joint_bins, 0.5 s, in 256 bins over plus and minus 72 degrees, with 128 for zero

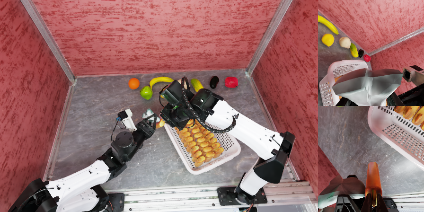R joints 50 96 102 -66 -2 88, 260 9 246, 29 38 -88, -54 -69 -48, 5. L joints -46 62 24 35 -14 -63, 279 67 229, 84 -54 -6, -21 -43 88, 41. Camera -107 44 890, 56 -1 -83, -5 -100 -2

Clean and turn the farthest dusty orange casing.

128 127 135 120 128 128 0 128 128 128 129 129 128 86
